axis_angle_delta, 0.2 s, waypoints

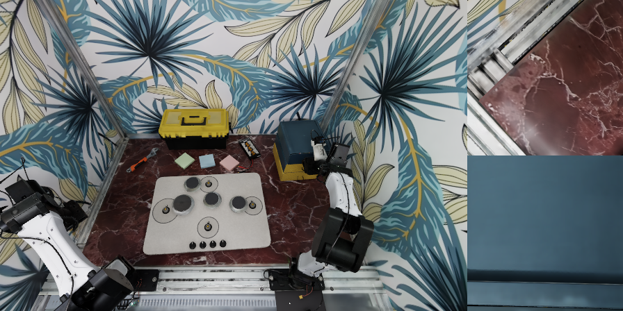R 413 -401 183, 74 10 -67, 12 -99 -2, 51. L 135 447 228, 26 27 -93, 73 -69 0, 52. Camera -113 -64 888, 62 -1 -78, -1 -100 1

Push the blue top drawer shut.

right position: 1.1 -0.5 1.2; rotation: -0.59 -0.57 -0.57 2.7; gripper: 5.2
left position: 0.0 0.0 0.0; rotation: 0.98 -0.15 -0.11 0.6; gripper: 5.2
